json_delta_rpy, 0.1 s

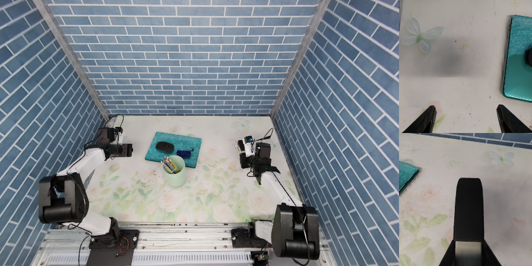R 354 -295 127, 75 16 -64, 22 -98 1, 26. L 397 337 112, 57 0 -82, 0 -100 0, 74. Camera -127 -58 886, 64 -1 -77, -1 -100 1

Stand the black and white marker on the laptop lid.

{"right": {"position": {"x": 10.8, "y": 24.4, "z": -0.1}, "rotation": {"roll": -0.2, "pitch": 0.5, "yaw": 5.2}, "grip": 0.00}}
